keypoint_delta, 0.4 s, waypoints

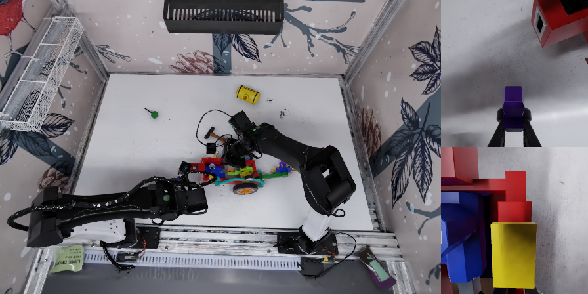R 2 840 368, -54 84 -3, -6 0 100, 12. L -166 797 244, -15 84 52, 89 34 -29, 18. Camera 908, -1 89 45, 100 1 0

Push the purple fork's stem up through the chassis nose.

R499500500501500513503500489 L536547480492445566521461547
